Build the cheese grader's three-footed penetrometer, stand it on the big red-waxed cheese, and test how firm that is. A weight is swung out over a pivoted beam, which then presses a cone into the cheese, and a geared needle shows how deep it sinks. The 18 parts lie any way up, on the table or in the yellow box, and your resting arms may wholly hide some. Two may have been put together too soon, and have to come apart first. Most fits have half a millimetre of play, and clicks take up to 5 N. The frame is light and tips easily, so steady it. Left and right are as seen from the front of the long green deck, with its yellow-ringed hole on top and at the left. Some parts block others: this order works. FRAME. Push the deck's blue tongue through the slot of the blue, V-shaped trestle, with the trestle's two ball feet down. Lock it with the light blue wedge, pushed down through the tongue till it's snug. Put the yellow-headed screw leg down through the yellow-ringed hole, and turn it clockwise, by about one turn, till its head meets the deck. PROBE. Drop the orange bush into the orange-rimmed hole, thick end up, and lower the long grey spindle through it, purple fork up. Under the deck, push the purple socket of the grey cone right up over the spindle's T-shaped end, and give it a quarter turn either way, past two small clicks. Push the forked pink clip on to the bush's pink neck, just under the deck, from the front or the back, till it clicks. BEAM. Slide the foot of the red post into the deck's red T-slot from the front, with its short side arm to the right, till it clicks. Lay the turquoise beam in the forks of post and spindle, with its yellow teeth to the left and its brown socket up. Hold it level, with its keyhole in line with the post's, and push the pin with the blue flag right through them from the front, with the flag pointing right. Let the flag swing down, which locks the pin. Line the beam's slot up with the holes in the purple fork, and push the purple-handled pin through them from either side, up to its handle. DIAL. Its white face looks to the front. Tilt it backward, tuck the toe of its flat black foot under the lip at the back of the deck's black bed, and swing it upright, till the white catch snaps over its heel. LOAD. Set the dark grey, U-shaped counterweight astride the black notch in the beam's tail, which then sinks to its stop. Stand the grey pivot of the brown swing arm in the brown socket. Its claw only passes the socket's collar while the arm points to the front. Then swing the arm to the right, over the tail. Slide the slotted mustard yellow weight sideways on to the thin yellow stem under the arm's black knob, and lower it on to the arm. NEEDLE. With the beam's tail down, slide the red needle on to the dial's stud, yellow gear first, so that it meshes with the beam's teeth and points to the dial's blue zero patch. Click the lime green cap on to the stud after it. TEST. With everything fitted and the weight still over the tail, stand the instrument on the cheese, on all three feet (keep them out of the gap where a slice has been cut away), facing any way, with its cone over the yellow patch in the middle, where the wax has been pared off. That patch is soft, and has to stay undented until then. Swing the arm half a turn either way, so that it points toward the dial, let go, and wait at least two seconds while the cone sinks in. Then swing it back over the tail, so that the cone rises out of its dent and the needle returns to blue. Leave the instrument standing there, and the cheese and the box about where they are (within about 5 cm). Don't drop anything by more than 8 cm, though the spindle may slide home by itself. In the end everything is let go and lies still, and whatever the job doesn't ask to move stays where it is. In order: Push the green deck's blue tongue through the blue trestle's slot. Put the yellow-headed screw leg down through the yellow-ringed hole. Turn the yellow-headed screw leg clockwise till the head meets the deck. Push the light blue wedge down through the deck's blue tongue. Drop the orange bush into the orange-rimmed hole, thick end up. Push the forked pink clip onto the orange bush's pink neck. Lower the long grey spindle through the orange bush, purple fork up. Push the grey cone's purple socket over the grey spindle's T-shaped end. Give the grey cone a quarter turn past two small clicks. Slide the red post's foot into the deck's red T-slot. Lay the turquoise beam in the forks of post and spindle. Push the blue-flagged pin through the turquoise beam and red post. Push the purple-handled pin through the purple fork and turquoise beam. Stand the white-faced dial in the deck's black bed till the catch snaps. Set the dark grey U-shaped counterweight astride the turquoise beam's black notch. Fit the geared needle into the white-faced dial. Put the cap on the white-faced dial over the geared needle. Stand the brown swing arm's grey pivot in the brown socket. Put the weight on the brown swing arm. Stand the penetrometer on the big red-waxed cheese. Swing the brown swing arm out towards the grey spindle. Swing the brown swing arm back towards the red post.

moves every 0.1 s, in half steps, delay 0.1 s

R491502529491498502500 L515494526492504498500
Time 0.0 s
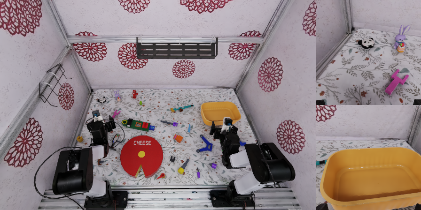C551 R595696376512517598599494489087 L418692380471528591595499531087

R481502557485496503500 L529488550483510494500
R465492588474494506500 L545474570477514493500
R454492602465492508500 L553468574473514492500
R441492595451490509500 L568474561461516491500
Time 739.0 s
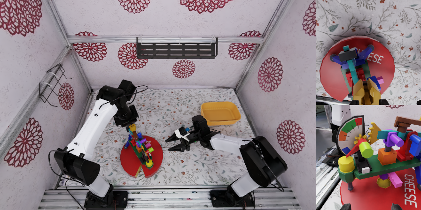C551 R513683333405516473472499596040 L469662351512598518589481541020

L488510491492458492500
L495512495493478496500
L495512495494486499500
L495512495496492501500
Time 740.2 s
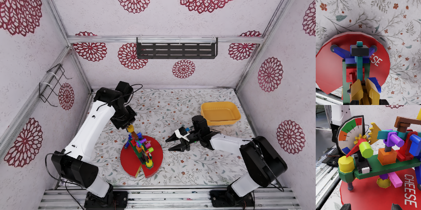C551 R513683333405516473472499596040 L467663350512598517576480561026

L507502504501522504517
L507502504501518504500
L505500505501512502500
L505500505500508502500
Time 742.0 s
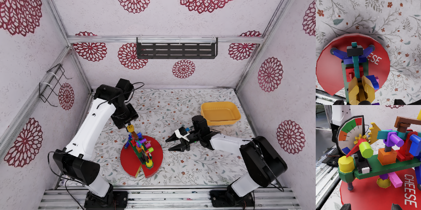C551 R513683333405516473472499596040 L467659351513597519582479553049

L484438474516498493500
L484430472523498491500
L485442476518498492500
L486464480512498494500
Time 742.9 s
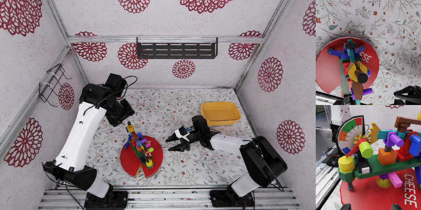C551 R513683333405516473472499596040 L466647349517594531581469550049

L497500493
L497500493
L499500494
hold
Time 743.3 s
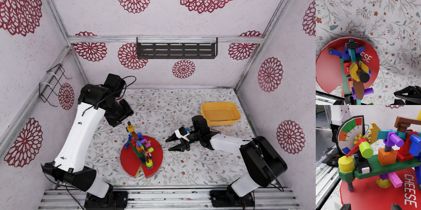C551 R513683333405516473472499596040 L465647348517594531580469551049

hold
hold
hold
hold
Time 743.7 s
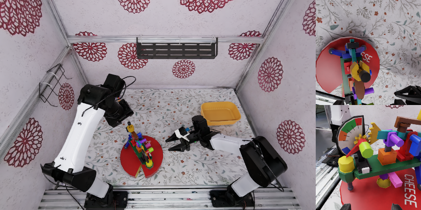C551 R513683333405516473472499596040 L465647348517594531580469551049

hold
hold
hold
hold
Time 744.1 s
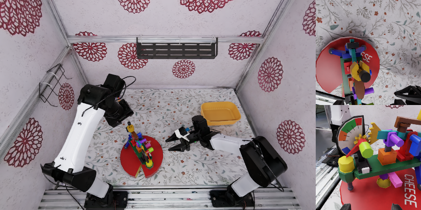C551 R513683333405516473472499596040 L465647348517594531580469551049

hold
hold
hold
hold
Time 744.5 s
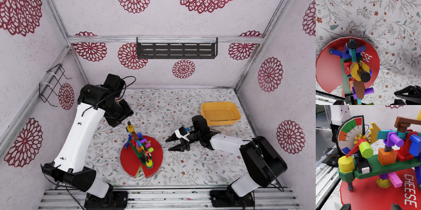C551 R513683333405516473472499596040 L465647348517594531580469551049

hold
hold
hold
hold
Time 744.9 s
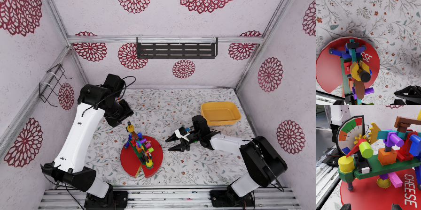C551 R513683333405516473472499596040 L465647348517594531580469551049

done
